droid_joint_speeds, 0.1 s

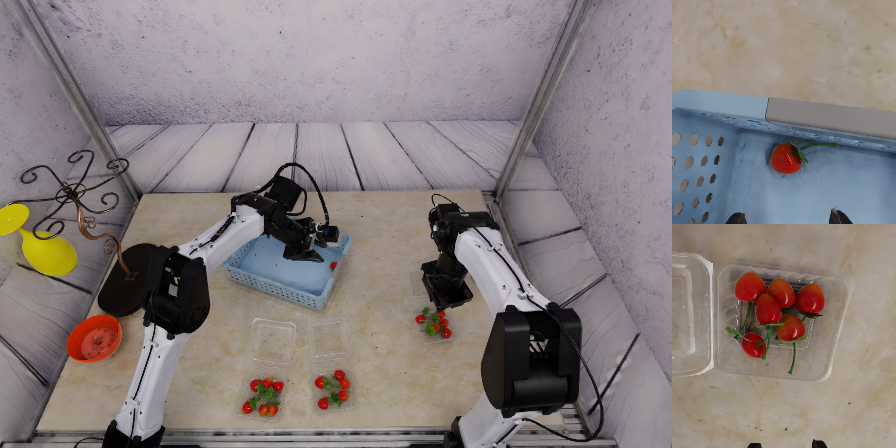R joints 5 93 78 -76 -1 77, 283 -285 137, -1 0 -100, -96 -29 1, 20. L joints -27 138 123 -52 31 72, 454 -24 92, 7 -62 -78, -95 19 -24, 35. Camera -131 -67 874, 66 0 -75, 0 -100 -1

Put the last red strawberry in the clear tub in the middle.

[0.00, 0.00, 0.00, 0.00, 0.00, 0.00, 0.77, 0.02, 0.12, 0.16, -0.04, 0.01, 0.02, 0.58]
